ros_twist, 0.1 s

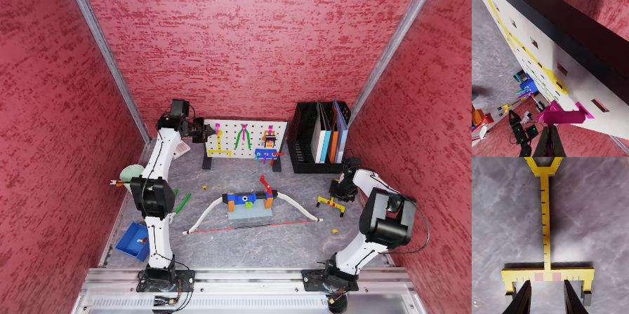R 327 -422 52, 13 -8 -99, -47 -88 1, 32. L 520 148 279, 45 -68 -57, 76 -4 65, 5. Camera -111 64 879, 63 -2 -77, -1 -100 2

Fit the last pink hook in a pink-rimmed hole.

right_twist: {linear: {x: 0.000, y: 0.000, z: 0.000}, angular: {x: 0.00, y: 0.00, z: 0.00}}
right_gripper: {position: 0.032}
left_twist: {linear: {x: 0.048, y: 0.004, z: 0.030}, angular: {x: -0.07, y: -0.62, z: 0.00}}
left_gripper: {position: 0.000}
